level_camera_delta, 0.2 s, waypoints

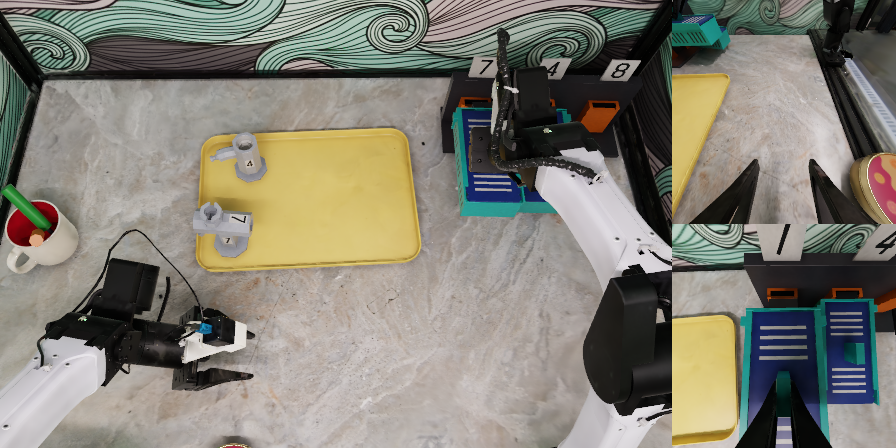R 247 762 491, 2 84 54, 100 -1 -3, 12. L -124 803 179, 86 52 0, 1 -1 -100, 54. Camera 901, 0 90 43, 100 0 0

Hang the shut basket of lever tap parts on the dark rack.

R499506513499500501488 L500500500500500500501
